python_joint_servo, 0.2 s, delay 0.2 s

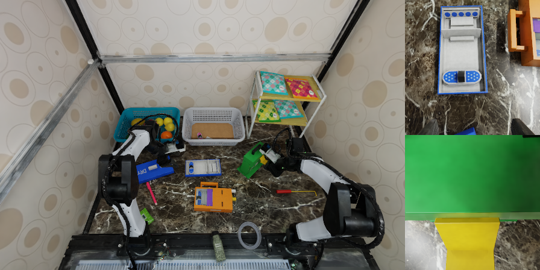R joints -2 84 50 -33 -23 -41, 324 -256 89, 38 38 -85, 68 -73 -2, 9. L joints -2 105 81 -65 40 88, 340 186 129, -1 -64 -77, -100 -1 2, 65. Camera -122 65 875, 64 0 -77, 0 -100 0
right.servo_j([-0.044, 1.465, 0.880, -0.569, -0.405, -0.721])
right.gripper.move(0.009)
left.servo_j([-0.033, 1.828, 1.416, -1.137, 0.690, 1.529])
left.gripper.move(0.065)

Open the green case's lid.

right.servo_j([0.017, 1.440, 1.099, -0.748, -0.396, -0.663])
right.gripper.move(0.008)
left.gripper.move(0.066)
